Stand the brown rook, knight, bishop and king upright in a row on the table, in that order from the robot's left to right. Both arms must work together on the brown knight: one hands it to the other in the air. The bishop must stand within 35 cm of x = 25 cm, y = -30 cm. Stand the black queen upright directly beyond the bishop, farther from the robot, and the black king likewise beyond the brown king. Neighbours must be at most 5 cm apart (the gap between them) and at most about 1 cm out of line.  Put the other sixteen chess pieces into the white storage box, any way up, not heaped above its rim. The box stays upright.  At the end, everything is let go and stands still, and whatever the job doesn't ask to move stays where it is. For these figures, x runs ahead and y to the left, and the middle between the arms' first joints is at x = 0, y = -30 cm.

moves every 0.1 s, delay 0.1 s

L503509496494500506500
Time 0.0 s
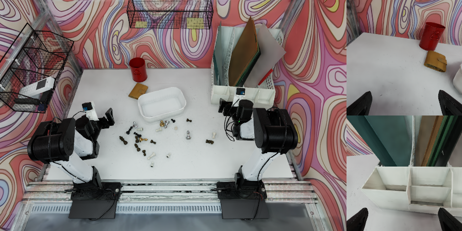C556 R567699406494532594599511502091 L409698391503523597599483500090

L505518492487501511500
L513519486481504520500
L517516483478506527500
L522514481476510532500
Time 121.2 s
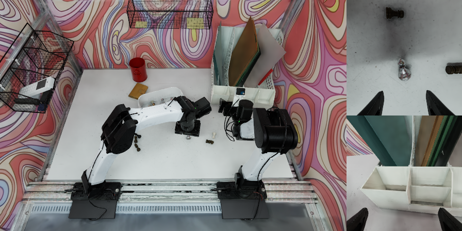C556 R567699406494532594599511502091 L514712358504599515599498487058

L496521518510484502500
L493516518509491502500
L492517515508495503500
L494513513507496504500
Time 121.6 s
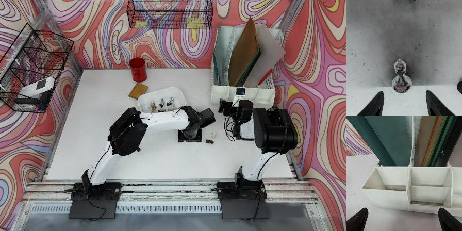C556 R567699406494532594599511502091 L515719359502598518600498499058

L497508512507497504500
L499502512507498504500
L498498513507498503500
L496498514506498503500
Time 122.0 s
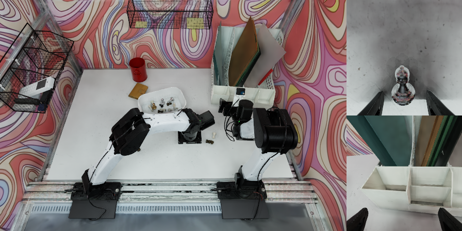C556 R567699406494532594599511502091 L515722360501598518600498501058

L496498513506499503500
L496498513506499503500
L496498512506499503500
L496498511506499503500
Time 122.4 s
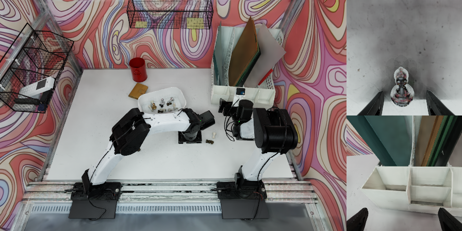C556 R567699406494532594599511502091 L515722360501598520600499501058

L497498508505499503500
L497498507504499502500
L497498505503499502500
L498498503
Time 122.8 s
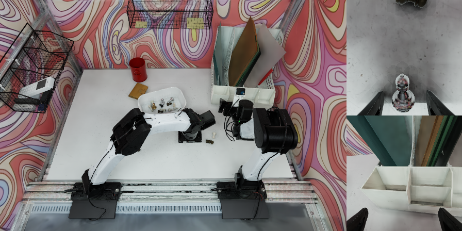C556 R567699406494532594599511502091 L514722362499597523600501501058

L499498501
hold
hold
hold
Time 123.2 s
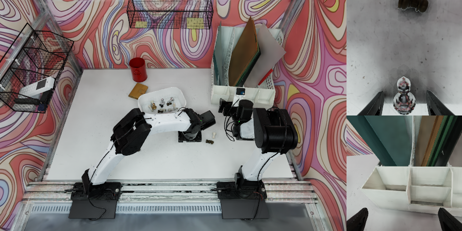C556 R567699406494532594599511502091 L514721363499597525600501502058

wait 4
L500499499499500500460
L500500499499501500460
L499500498499501500477
L497501497499501501492
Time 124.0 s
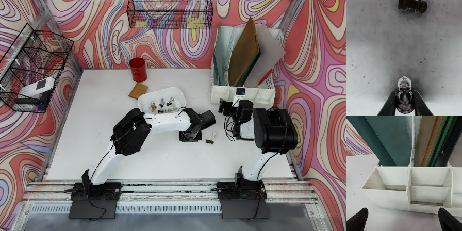C556 R567699406494532594599511502091 L514721363498597524600501502025

L494488496498501502492
L491476495497501504492
L490449501499501503490
L492426507502501502490
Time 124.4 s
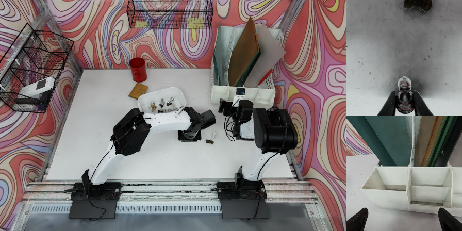C556 R567699406494532594599511502091 L513717362495597523600504502025

L488421528508500500490
L482423547514499500490
L472446568519498500490
L468466581523497501490
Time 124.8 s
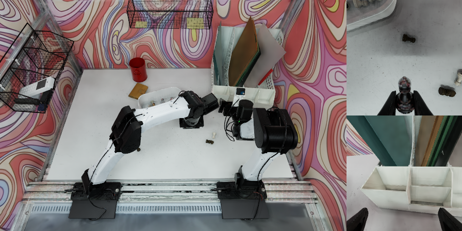C556 R567699406494532594599511502091 L513697375498595533600500505025

L467487585524497502490
L473496587526498501490
L476505585527498500490
L479510585527499499490
